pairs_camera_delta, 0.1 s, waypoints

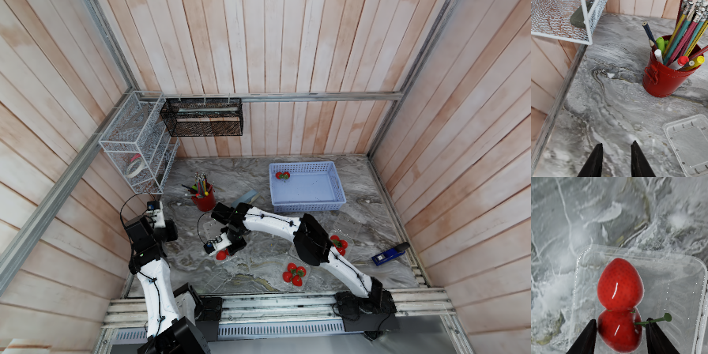R -148 293 875, -31 74 60, -55 -65 53, 44. L -367 171 802, -15 -24 96, 98 -16 12, 26. Camera 900, -1 -63 -78

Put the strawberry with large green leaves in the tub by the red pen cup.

R: position x=+3 y=-22 z=-20 rotation rx=+0.2 ry=+0.1 rz=+0.0 grip=+10 | L: position x=+0 y=+0 z=+0 rotation rx=+0.5 ry=+0.2 rz=+0.1 grip=-1
